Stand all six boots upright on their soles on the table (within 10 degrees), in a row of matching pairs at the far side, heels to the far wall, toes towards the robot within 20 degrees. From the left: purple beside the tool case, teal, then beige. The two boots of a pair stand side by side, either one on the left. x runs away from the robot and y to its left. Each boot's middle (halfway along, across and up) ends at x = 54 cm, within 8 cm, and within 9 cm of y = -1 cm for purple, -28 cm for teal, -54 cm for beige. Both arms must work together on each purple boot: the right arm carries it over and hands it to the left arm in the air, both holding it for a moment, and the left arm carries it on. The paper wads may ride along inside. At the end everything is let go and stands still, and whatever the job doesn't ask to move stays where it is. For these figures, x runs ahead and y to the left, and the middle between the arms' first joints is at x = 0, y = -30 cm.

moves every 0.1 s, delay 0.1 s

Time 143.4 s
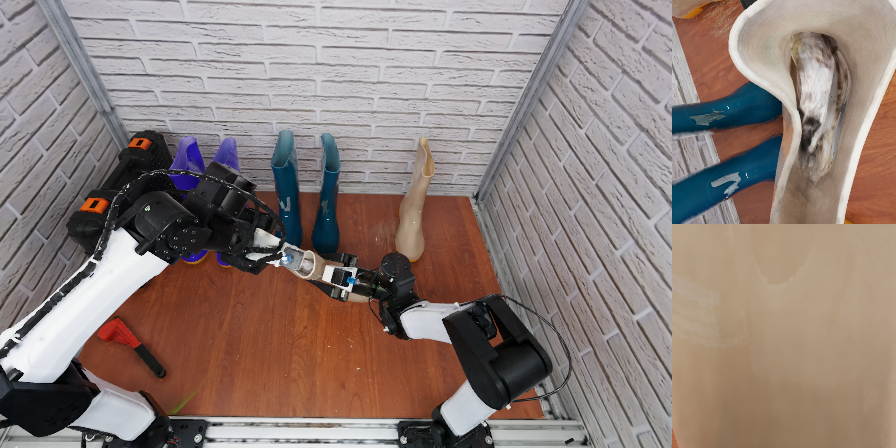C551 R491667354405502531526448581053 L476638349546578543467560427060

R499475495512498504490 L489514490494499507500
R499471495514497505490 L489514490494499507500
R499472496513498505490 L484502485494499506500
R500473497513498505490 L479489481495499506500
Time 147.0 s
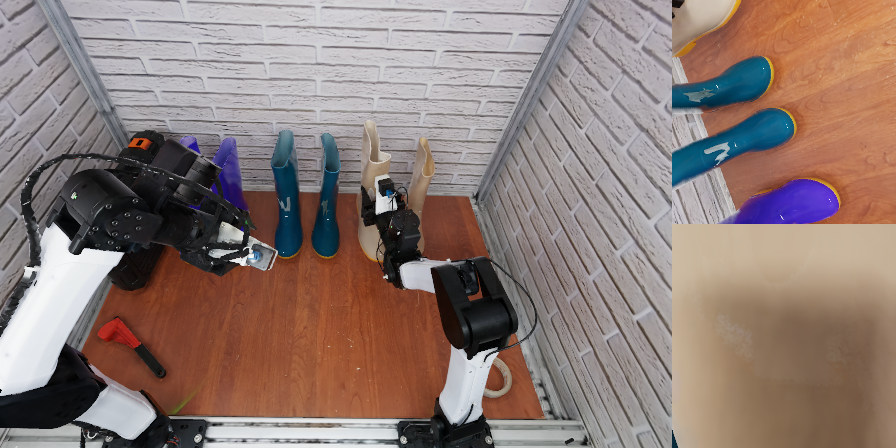C551 R531657413477488597597488521053 L465624339541582540465554424060

R517528532494515505490
R516531527494513504490
R515530523495511504490
R513529522496510504490
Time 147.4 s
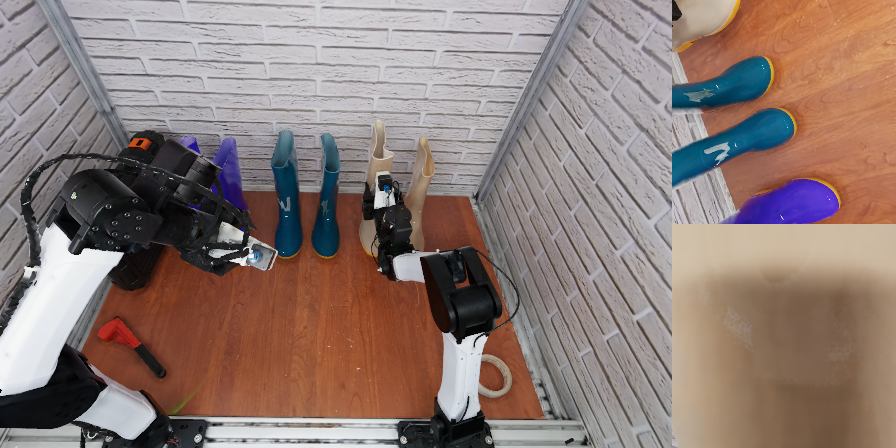C551 R535663421490490599599489508053 L465624339541582540465554424060

R512526518496508504490
R511523514497506504490
R509520512498505504490
R508517511499504504490
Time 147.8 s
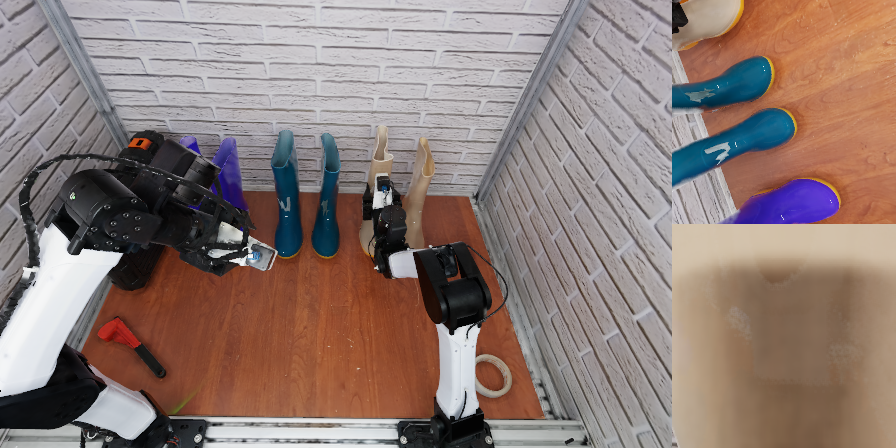C551 R536669425496493600599489503053 L465624339541582540465555424060

R507517510499503504490
R507516509499503504490
R507514509500503504490
R506513509501503505490
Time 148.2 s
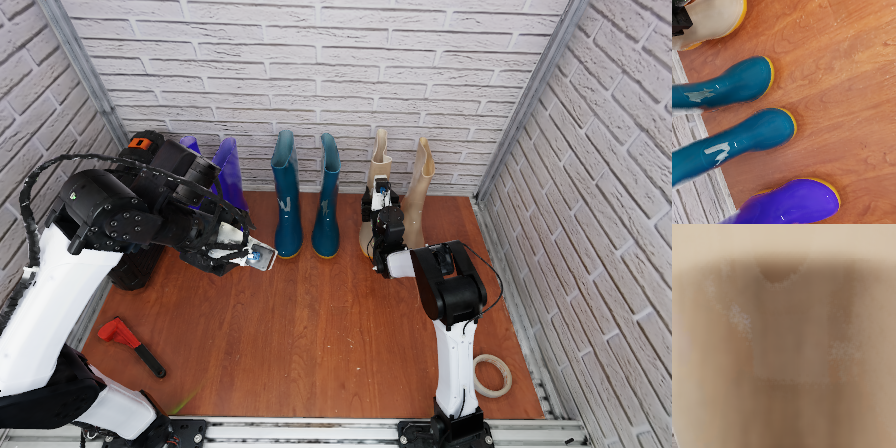C551 R536673427497495600599489502053 L465624339541582540465555424060

R507511508501503505490
R506508506501503505490
R507506505501502504490
R506504505502502505490
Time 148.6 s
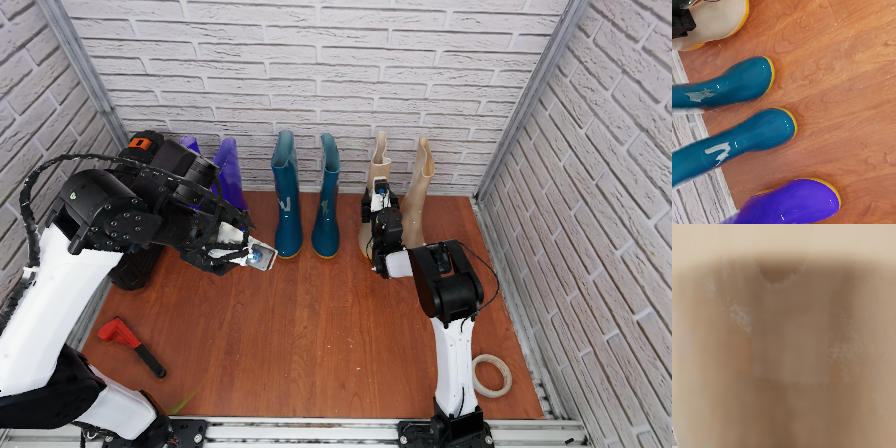C551 R537675427498495600599489501053 L465624339541582540465555424060

R506504505501502505490
R505504505501502504490
R505505504501502504490
R505505502
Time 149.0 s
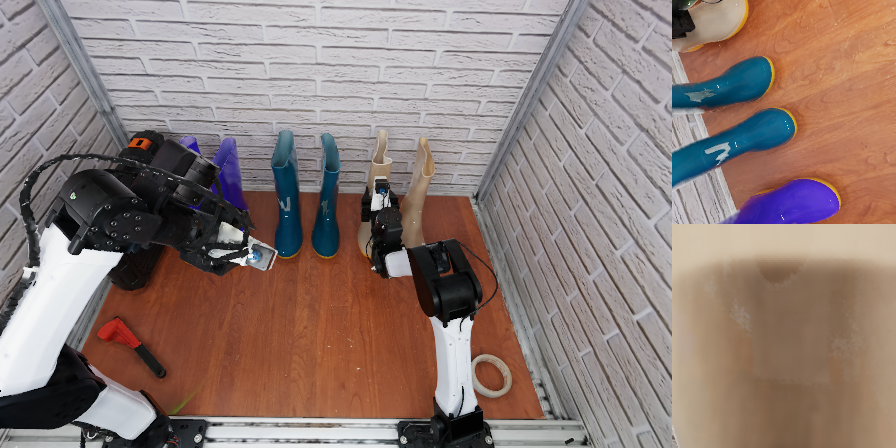C551 R537675428499494600600491501053 L465624339541582540465555424060

R505503501
R504499501
R503497500
R501498500
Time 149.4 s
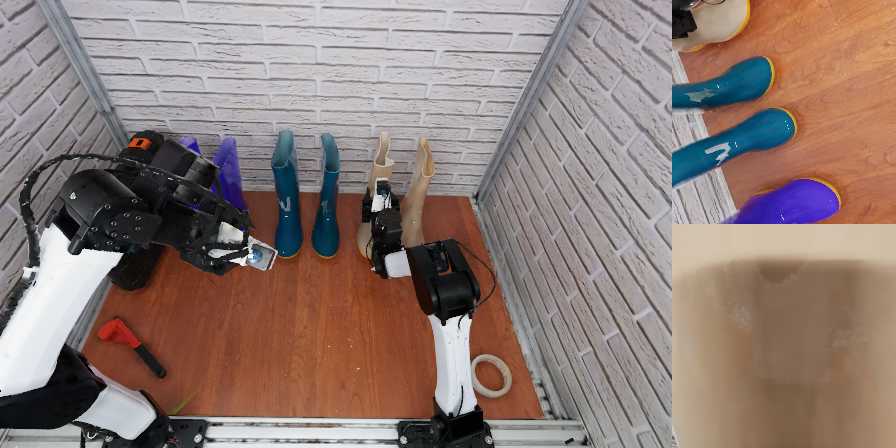C551 R538676429500494600600493499053 L465624339541582540465555424060

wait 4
R498502500
R498504499
R497509499500499499490
R497515499
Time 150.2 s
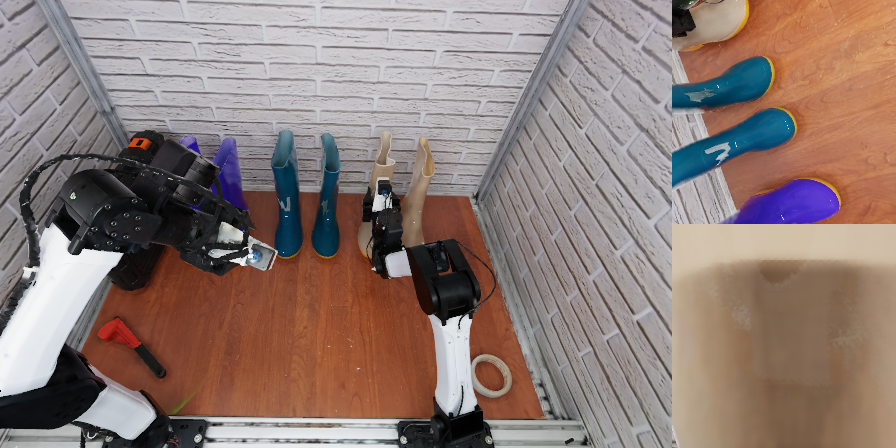C551 R538676429501493600600493499053 L465624339541582540465555424060

R497515499
R497513499
R497508498499499498528
R498504498500499498528
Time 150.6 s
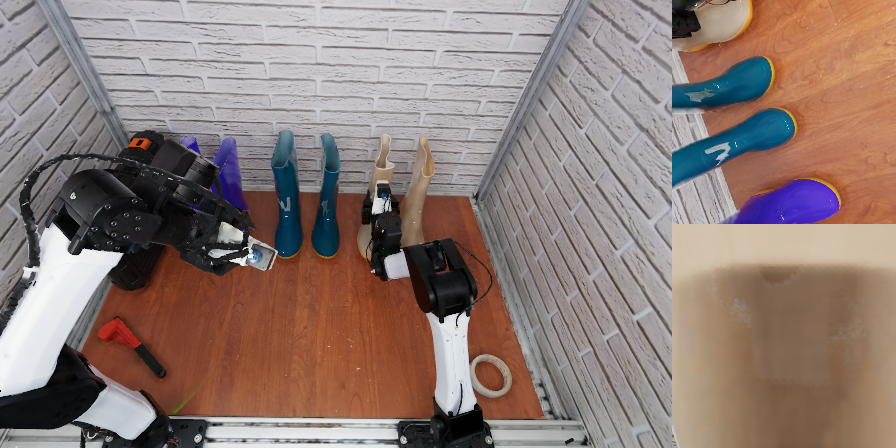C551 R538678429501493600600493499054 L465624339541582540465555424060

R498504498499500498524
R498524499491500496500
R498536500486500495500
R499536501486500495500
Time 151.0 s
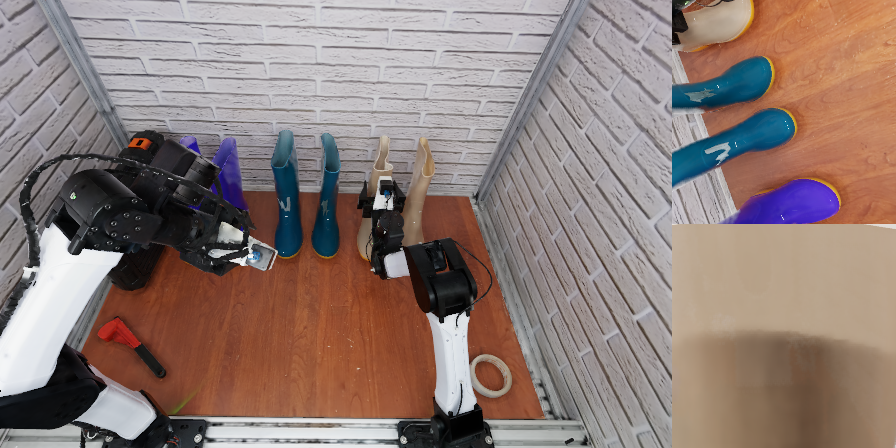C551 R538670428501481598600496498079 L465624339541582540465555424060

R500537487486500496500
R500533474487500497500
R500522463490500498500
R497501459496500499500
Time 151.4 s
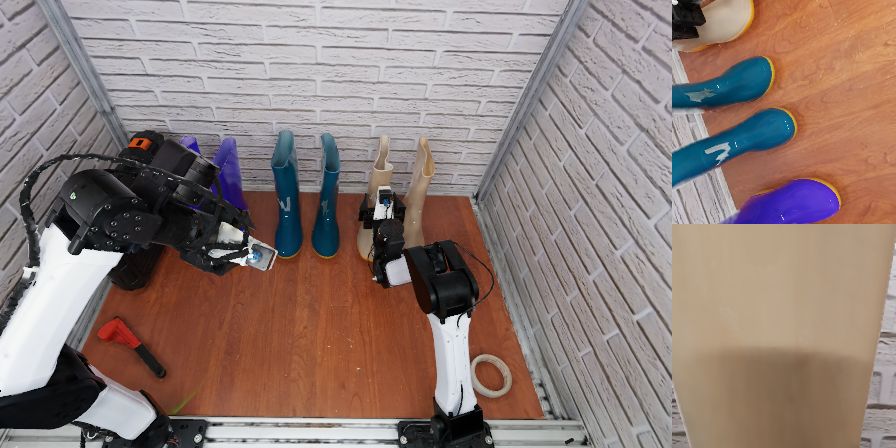C551 R539680423501492600600492498079 L465624339541582540465555424060

R495487463
R497482464
R499483466
R500487468
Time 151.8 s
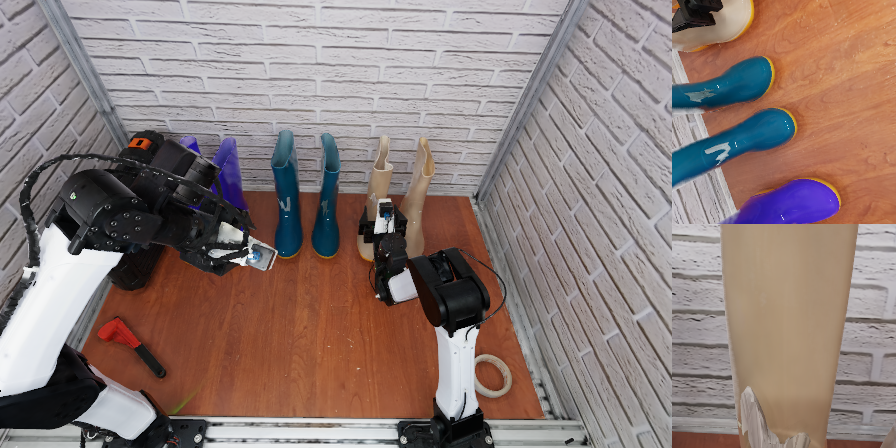C551 R538677410500492600600492499079 L465624339541582540465555424060

R499490476
R499486474
R499483468
R499488475
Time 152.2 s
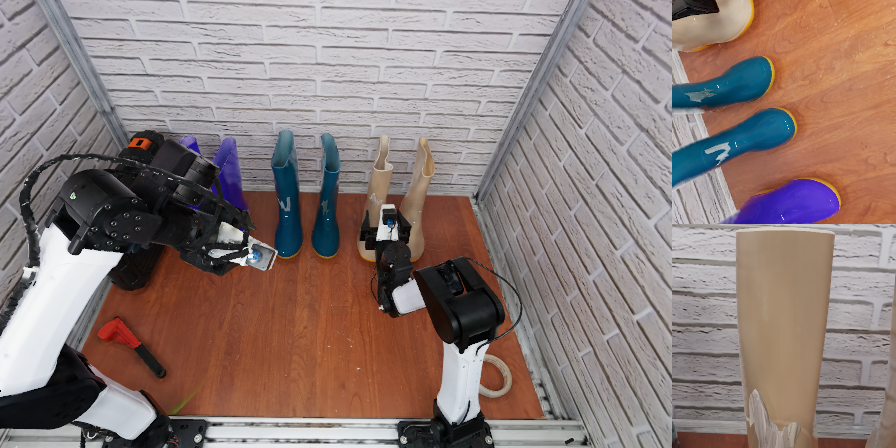C551 R538671401500490599600493499079 L465624339541582540465555424060

R499496487497501499500
R499511499494501498500
R499521501492501497500
R499521501492500497500
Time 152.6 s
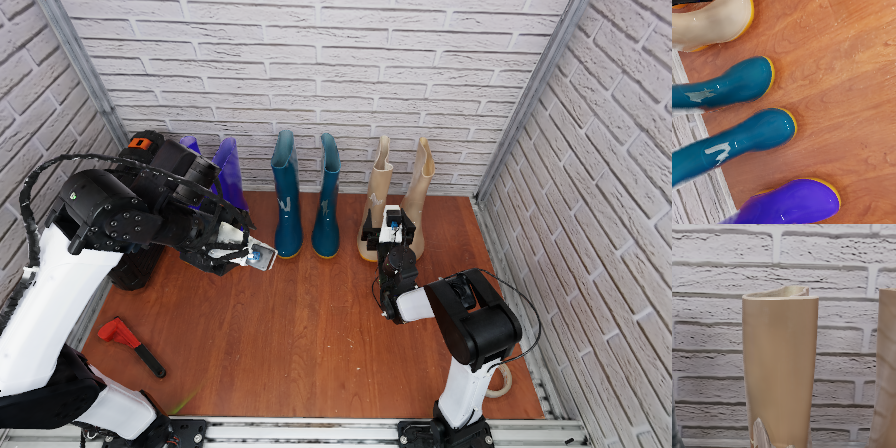C551 R538664396501485599600494498079 L465624339541582540465555424060

R498520501492500497500
R498518501493500498500
R498514501495500499500
R499509500497500499500
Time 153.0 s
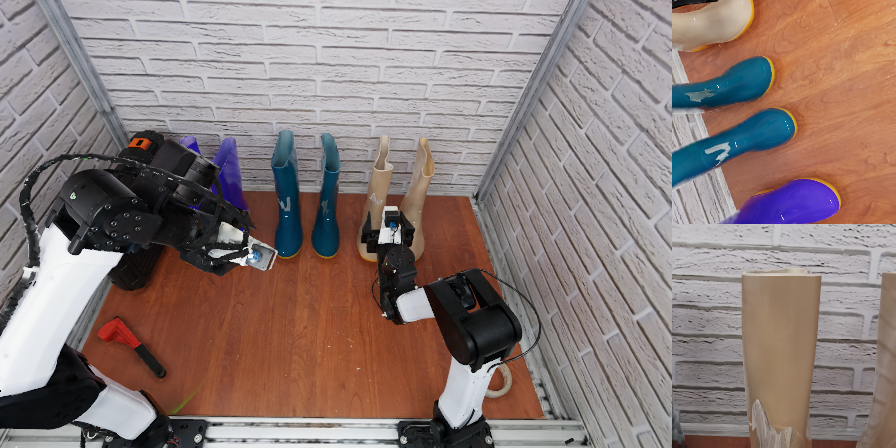C551 R538667396501490599600493498079 L465624339541582540465555424060

R500506500
R500504500
hold
hold
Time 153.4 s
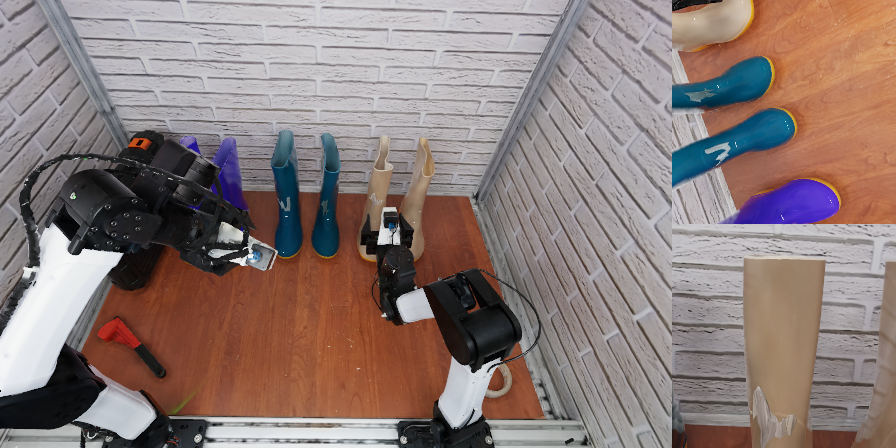C551 R538668396501492600600492498079 L465624339541582540465555424060

hold
hold
hold
hold
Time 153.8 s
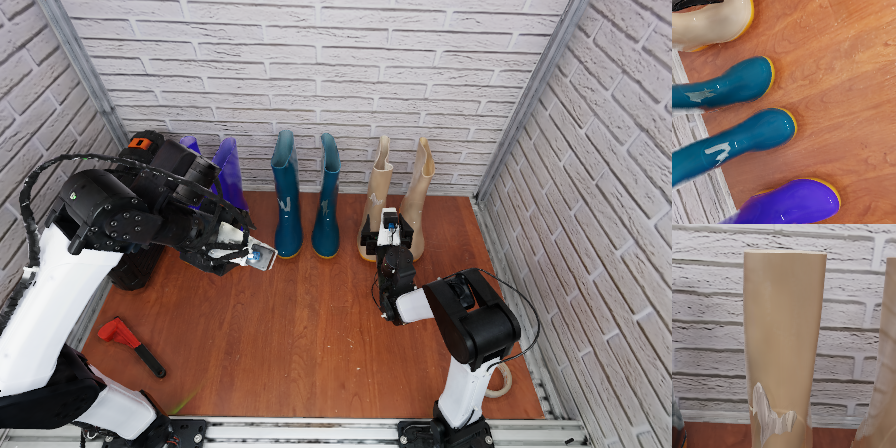C551 R538669396501493600600492498079 L465624339541582540465555424060

hold
hold
hold
hold
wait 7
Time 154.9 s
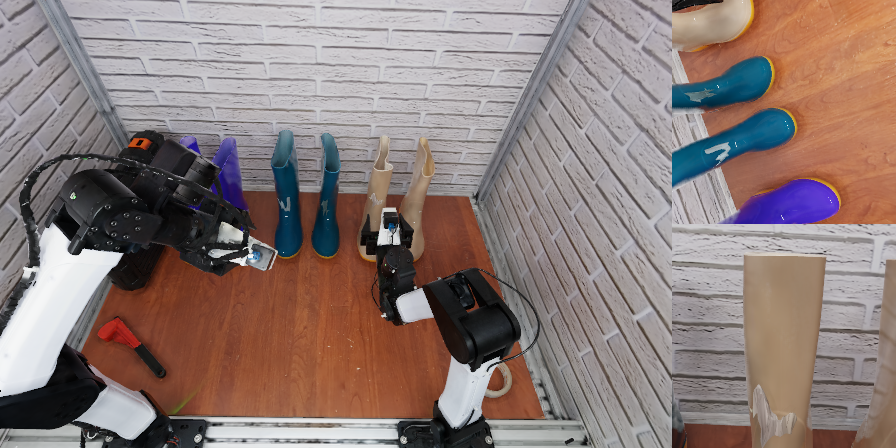C551 R538669396501492600600492498079 L465624339541582540465555424060

done
